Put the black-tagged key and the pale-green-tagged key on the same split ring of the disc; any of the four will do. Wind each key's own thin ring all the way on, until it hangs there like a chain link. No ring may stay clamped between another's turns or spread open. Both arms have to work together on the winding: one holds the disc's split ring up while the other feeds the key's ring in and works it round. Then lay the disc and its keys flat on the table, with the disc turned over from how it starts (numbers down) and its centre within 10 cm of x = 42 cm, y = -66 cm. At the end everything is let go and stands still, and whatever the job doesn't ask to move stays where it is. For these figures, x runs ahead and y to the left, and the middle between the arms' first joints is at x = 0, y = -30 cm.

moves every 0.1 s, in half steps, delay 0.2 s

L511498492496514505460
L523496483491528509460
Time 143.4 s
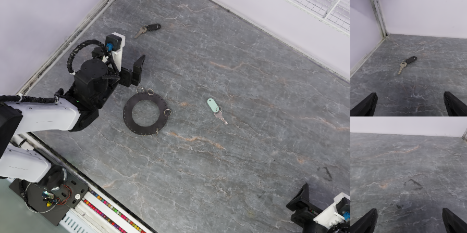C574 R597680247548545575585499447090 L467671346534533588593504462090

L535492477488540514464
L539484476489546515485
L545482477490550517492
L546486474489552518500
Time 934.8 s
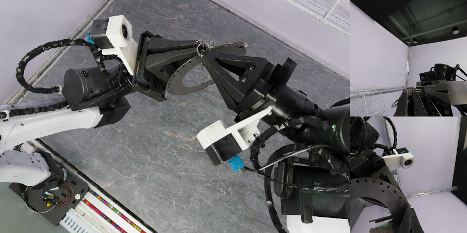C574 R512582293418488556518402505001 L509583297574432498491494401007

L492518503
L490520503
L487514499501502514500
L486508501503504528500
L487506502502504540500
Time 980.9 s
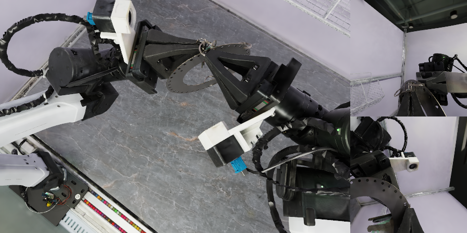C574 R512580293418487556518402503001 L510583297585448490485495401002

R500508503 L497494502
R500508503 L497494502
R500508503 L498494501
R500508503 L498494501
R500508503 L498496501
R500508503 L498494501
R500508503 L498494501
R500508503 L498492501
R500506503 L498492501499500496498
R500506503 L497490500
R500506503 L497490500
R500506503 L496488501
R500506503 L496488501500500493498
R500506503 L496486501500502493498
R498506501 L494486502500502493498
R500504500 L493482500501502492498
R499504498 L492482496501502492498
R499504498 L494482495501502492498
R498504497 L492482496504502492498
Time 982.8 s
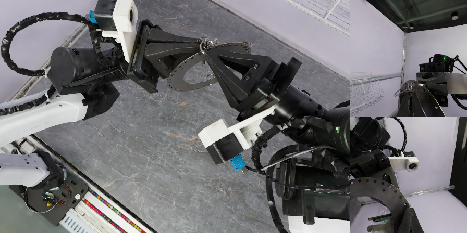C574 R513581293419487557518402503001 L510583298585447491485493401002

R498502497 L492482496504502492498
R498502497 L492482496502500493498
R498504497 L491484494502500493498
R498504497 L491484494504500495498
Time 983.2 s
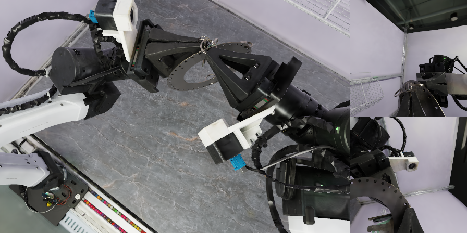C574 R513581293419487557518402503001 L510583298584447490484493402002

R498504497 L491484494504500495498
R498506497 L494486495504500495498
R498506497 L494488495
R499508498 L492490496
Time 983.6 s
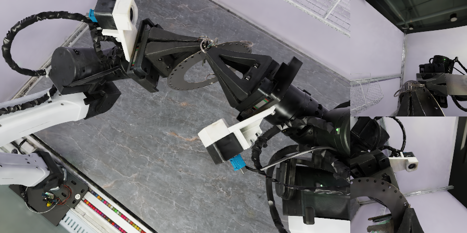C574 R513580293419486557518402502001 L510583298584446490484493402002

R499510498 L495492496
R499510498494498499499 L495494496
R500508500
R500508500 L501504502
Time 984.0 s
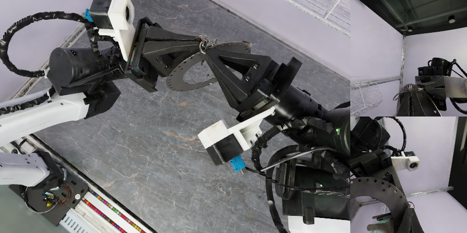C574 R512580293419486556518402502002 L509581297582444489483494402002

R501508502 L501504502
R500508500 L501504502
R501508502 L501504502
R501508502 L501504502
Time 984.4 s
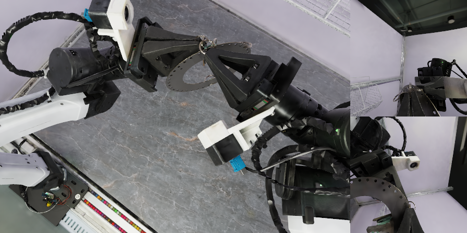C574 R512580293419486556518402501002 L509580297582444489483495402002

R501508502 L501504502
R501508502 L501504502
R501508502 L501504502
R501508502 L501504502
R501508502 L501506502500498507499
R501508502 L501510502501498514499
R501508502 L498512501501498519499
R501508502 L498514501502498523499
R501508502 L498516501503500525499
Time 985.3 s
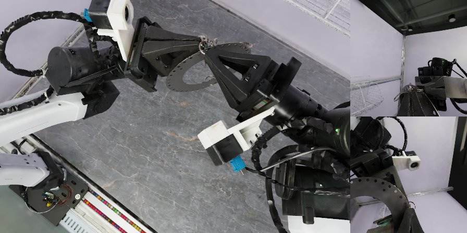C574 R512580293418486556518402502002 L509580297583445489484495401002

R503508500 L501520502503500525499
R504506502 L504520502503500525499
R504502502 L504520502503500525499
R504498502 L504516502503500528499
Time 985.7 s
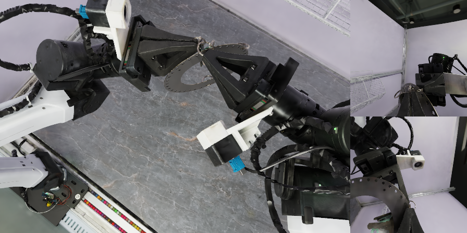C574 R512581293418487556518402504002 L508581297588454490486495401002

R503496500 L504514502503502528499
R503494500 L504514502501502522499
R503494500 L504514502501504514499
R503494500 L504514502500504510499
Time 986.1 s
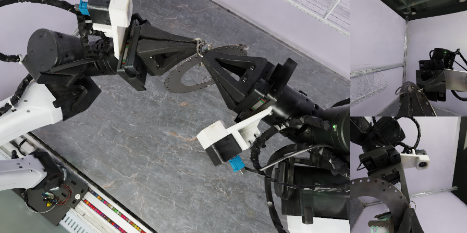C574 R512582293418488556518402506001 L508582297592463491488494401002

R502494499 L503514500500504507499
R500494500 L503512500500504507499
R502492499 L503512500500504507499
R502492499 L504510499499504506499
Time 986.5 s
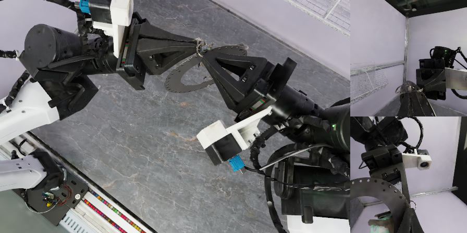C574 R512582293418489556518402506001 L508582297593465491489495401002

R502492499 L504510499
R500492497 L504510499
R502494499 L504510499
R502494499 L504510499
